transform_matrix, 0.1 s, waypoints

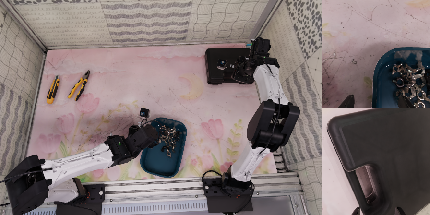R 485 -394 122, 47 6 -88, 85 -30 44, 38. L 234 15 103, 61 -27 -75, -31 -95 9, 49. Camera -8 -29 924, 38 -2 -92, -5 -100 0
right matrix: 0.236 0.849 0.474 0.485 0.953 -0.296 0.057 -0.394 0.188 0.438 -0.879 0.122; gripper: 0.038
left matrix: 0.730 -0.311 0.609 0.234 -0.176 -0.946 -0.272 0.015 0.660 0.091 -0.745 0.103; gripper: 0.049

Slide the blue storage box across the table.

right matrix: 0.159 0.910 0.383 0.479 0.984 -0.179 0.017 -0.399 0.084 0.374 -0.923 0.118; gripper: 0.037
left matrix: 0.731 -0.303 0.612 0.235 -0.176 -0.949 -0.260 0.016 0.660 0.082 -0.747 0.103
